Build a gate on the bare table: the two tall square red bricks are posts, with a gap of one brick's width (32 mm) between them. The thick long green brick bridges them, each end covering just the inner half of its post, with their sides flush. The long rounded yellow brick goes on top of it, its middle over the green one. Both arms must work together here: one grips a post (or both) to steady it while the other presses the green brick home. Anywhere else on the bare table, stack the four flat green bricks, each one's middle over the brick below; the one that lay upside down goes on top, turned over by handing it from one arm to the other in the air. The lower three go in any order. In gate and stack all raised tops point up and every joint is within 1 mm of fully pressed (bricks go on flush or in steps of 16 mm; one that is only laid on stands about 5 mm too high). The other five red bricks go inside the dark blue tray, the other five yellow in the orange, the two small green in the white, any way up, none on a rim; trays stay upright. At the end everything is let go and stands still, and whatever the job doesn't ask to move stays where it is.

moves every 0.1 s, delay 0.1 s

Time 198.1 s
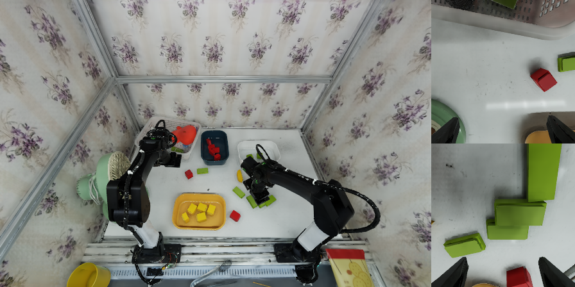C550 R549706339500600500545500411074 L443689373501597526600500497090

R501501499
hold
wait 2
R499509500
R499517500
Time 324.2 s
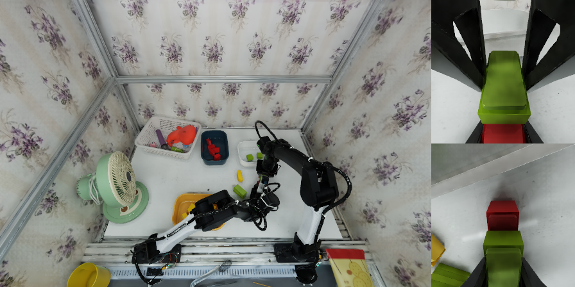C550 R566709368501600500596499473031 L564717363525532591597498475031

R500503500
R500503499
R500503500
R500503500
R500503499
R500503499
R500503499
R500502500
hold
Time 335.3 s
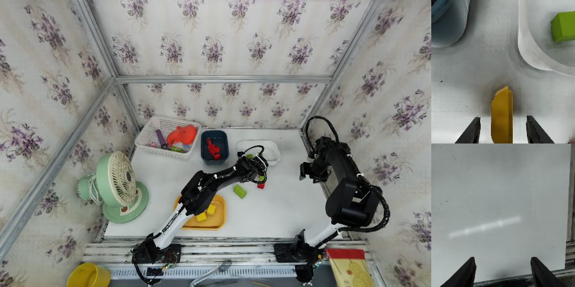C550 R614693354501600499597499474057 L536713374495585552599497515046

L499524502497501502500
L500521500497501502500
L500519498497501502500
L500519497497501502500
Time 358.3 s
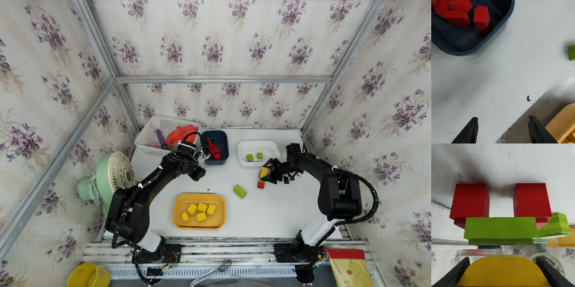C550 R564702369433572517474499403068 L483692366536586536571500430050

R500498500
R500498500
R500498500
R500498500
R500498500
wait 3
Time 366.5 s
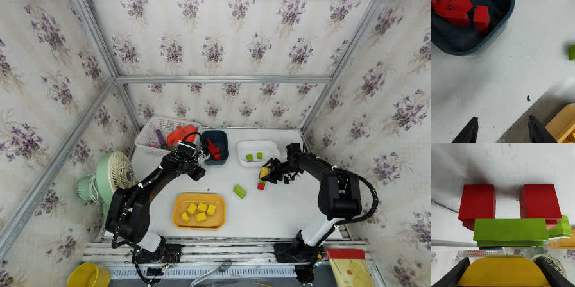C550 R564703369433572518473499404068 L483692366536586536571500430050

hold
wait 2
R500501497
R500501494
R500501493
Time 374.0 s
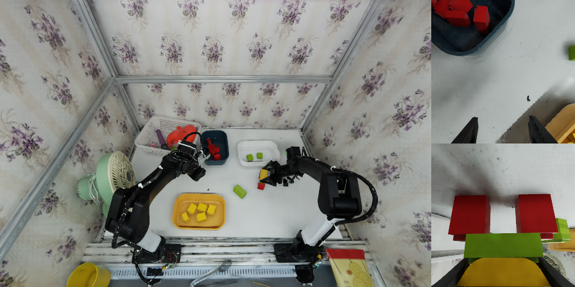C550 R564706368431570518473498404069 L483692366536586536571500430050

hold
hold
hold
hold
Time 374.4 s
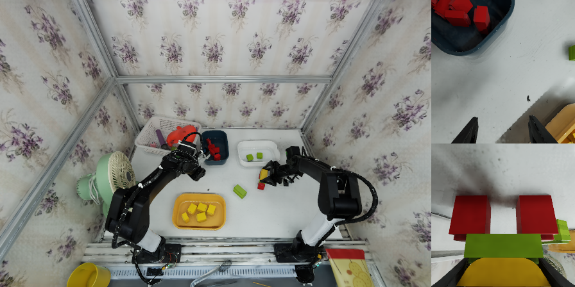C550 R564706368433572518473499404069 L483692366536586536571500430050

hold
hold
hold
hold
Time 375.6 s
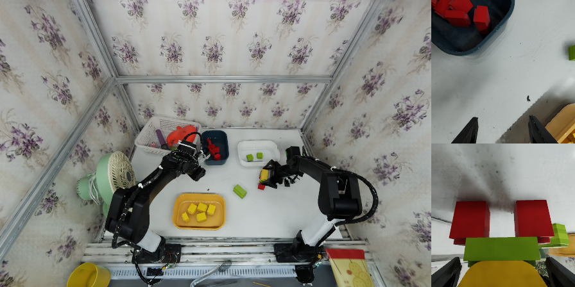C550 R565707367435574518472499404089 L483692366536586536571500430050

R507484498
R512477496
R518465496507497502500
R520456495513495502500
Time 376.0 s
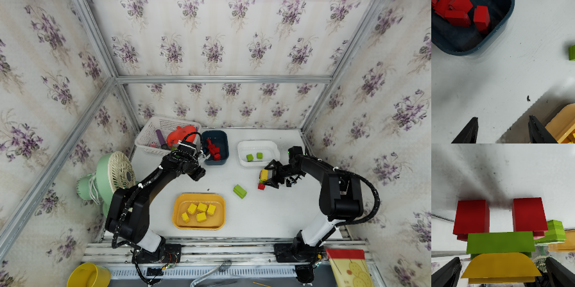C550 R569703367434573519471498404089 L483692366536586536571500430050

R513463494519492502500
R504473495522490501500
R497486496522485499500
R495494497521482496500
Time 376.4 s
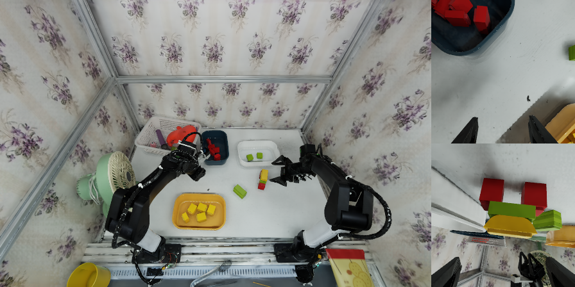C550 R573694365433568528476516404089 L483692366536586536571500430050

R497497500514481494500
R498497500506482492500
R498498501500486493500
R499501499497490494500
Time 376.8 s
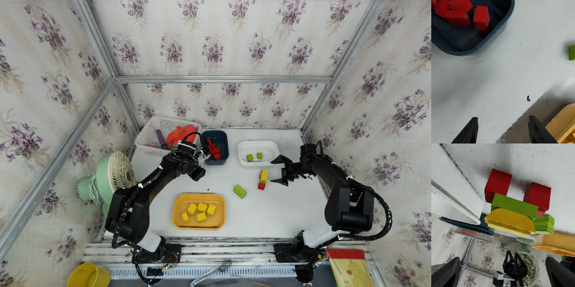C550 R572692367432569525492527404089 L483692366536586536571500430050

R499505495496494496500
R500505494497496497500
R500504498498497498500
R500503500499498498500
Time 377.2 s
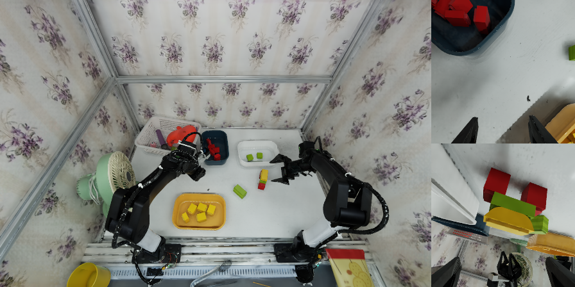C550 R572692365433571520496524403089 L483692366536586536571500430050

R500503501
R499502501
hold
hold
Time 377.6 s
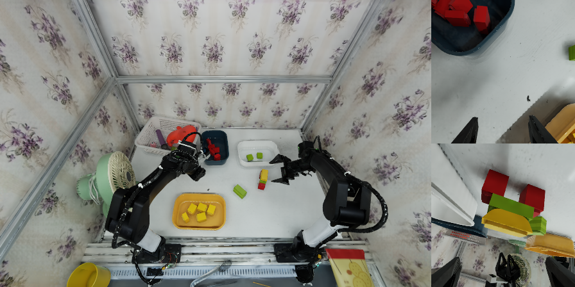C550 R572693365433572519498523403089 L483692366536586536571500430050

hold
hold
hold
hold
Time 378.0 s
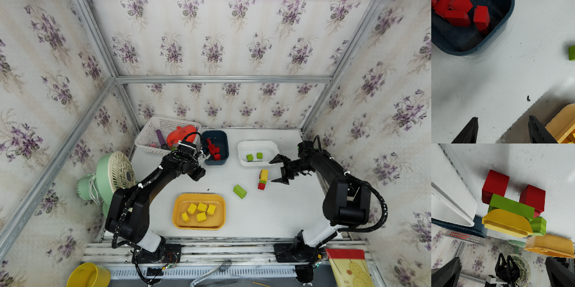C550 R572693365434572519498523403089 L483692366536586536571500430050

hold
hold
hold
hold
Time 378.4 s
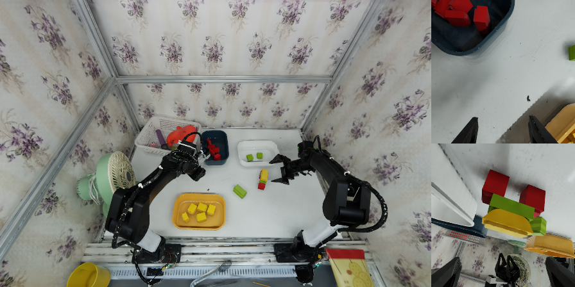C550 R572693365434572519498523403089 L483692366536586536571500430050

hold
hold
hold
hold
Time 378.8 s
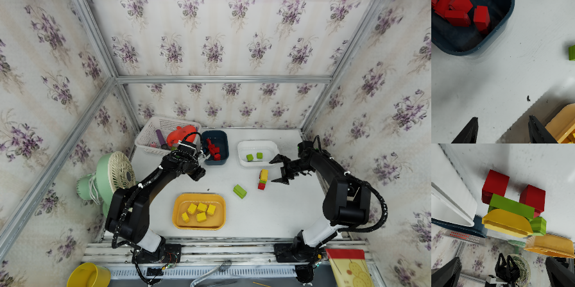C550 R572693365434572519498523403089 L483692366536586536571500430050

done
